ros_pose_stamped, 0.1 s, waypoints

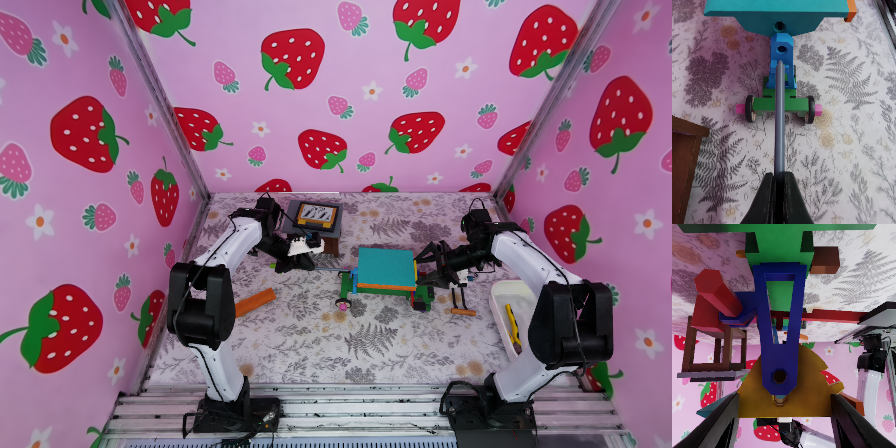R 308 -162 161, 6 78 -62, -100 10 2, 67. L 337 136 145, -6 -68 -73, -100 9 0, 7. Camera -122 61 885, 64 0 -77, -1 -100 -1
right_pose: {position: {x: 0.3081, y: -0.1622, z: 0.1612}, orientation: {x: -0.601, y: 0.670, z: 0.301, w: 0.316}}
right_gripper: {position: 0.0669}
left_pose: {position: {x: 0.3365, y: 0.1361, z: 0.1449}, orientation: {x: 0.629, y: -0.686, z: 0.248, w: 0.270}}
left_gripper: {position: 0.0072}

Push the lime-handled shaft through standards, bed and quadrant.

right_pose: {position: {x: 0.3101, y: -0.1622, z: 0.1552}, orientation: {x: -0.601, y: 0.670, z: 0.307, w: 0.310}}
right_gripper: {position: 0.0266}
left_pose: {position: {x: 0.3371, y: 0.1360, z: 0.1452}, orientation: {x: 0.629, y: -0.686, z: 0.245, w: 0.272}}
left_gripper: {position: 0.0000}
